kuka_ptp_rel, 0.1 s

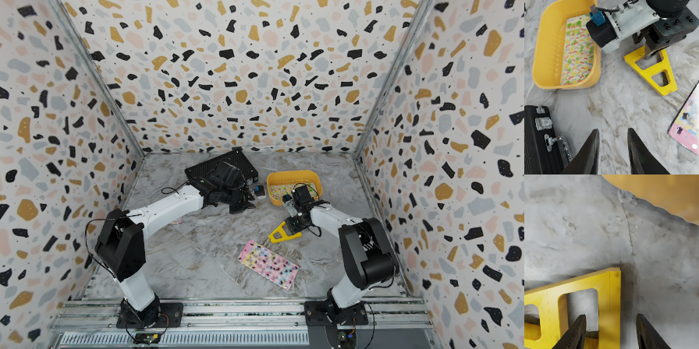R joints 17 94 51 -30 -5 -11, 312 -197 28, 27 15 -95, 49 -87 0, 45. L joints -36 103 81 -29 23 46, 338 -26 157, 23 -63 -74, -97 -8 -23, 29. Camera -123 -52 880, 64 -1 -77, -1 -100 1

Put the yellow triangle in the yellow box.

R: GRIP(45.2)
L: GRIP(29.8)
